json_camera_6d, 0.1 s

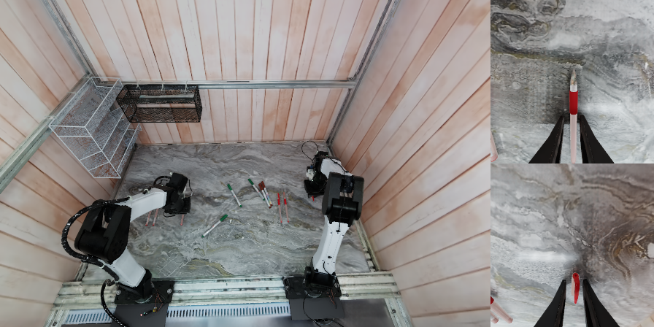R 321 154 1001, 0 64 77, 100 -3 3, 24. L -286 212 954, -2 42 91, 100 -2 3, 23. Camera 889, 0 -63 -78
{"right": {"position": [0.321, 0.154, 1.001], "rotation": [-0.037, -0.765, 0.643, 0.999, -0.026, 0.026], "gripper": 0.024}, "left": {"position": [-0.286, 0.212, 0.954], "rotation": [-0.025, -0.906, 0.424, 1.000, -0.015, 0.027], "gripper": 0.023}}

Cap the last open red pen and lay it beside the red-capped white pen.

{"right": {"position": [0.322, 0.153, 1.003], "rotation": [-0.028, -0.770, 0.638, 1.000, -0.022, 0.018], "gripper": 0.024}, "left": {"position": [-0.285, 0.209, 0.957], "rotation": [-0.027, -0.905, 0.424, 1.000, -0.021, 0.021], "gripper": 0.024}}
